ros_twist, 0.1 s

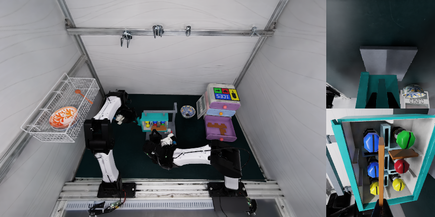R 276 103 179, 97 13 -20, -21 2 -98, 3. L 364 227 144, -2 -42 -91, 100 0 -2, 10. Camera -125 64 865, 64 -2 -76, -1 -100 1

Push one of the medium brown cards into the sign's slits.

right_twist: {linear: {x: 0.019, y: 0.007, z: -0.006}, angular: {x: 0.00, y: 0.01, z: 0.05}}
right_gripper: {position: 0.000}
left_twist: {linear: {x: 0.000, y: 0.000, z: 0.000}, angular: {x: 0.00, y: 0.00, z: 0.00}}
left_gripper: {position: 0.000}
